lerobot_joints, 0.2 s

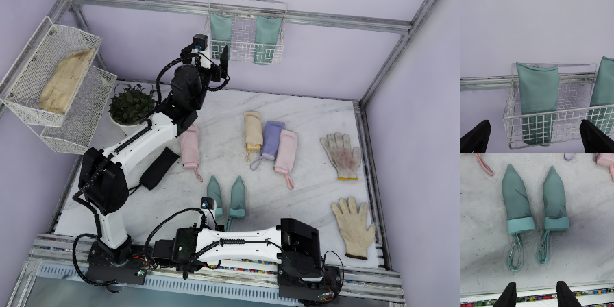R joints 92 109 87 -80 36 94, 87 10 137, 58 -15 -80, -3 -99 17, 35. L joints -30 107 96 21 -21 4, 531 68 425, 98 -15 13, -15 -99 -2, 84. Camera -124 -39 991, 48 3 -87, 10 -99 3
{"right_j1.pos": 91.6, "right_j2.pos": 108.6, "right_j3.pos": 86.8, "right_j4.pos": -80.0, "right_j5.pos": 35.8, "right_j6.pos": 94.0, "right_grip.pos": 37, "left_j1.pos": -29.8, "left_j2.pos": 107.2, "left_j3.pos": 95.6, "left_j4.pos": 20.5, "left_j5.pos": -21.5, "left_j6.pos": 4.1, "left_grip.pos": 88}

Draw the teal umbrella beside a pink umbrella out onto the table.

{"right_j1.pos": 91.6, "right_j2.pos": 108.6, "right_j3.pos": 86.8, "right_j4.pos": -80.0, "right_j5.pos": 35.8, "right_j6.pos": 94.0, "right_grip.pos": 37, "left_j1.pos": -30.0, "left_j2.pos": 105.4, "left_j3.pos": 94.3, "left_j4.pos": 21.8, "left_j5.pos": -21.7, "left_j6.pos": 4.5, "left_grip.pos": 89}
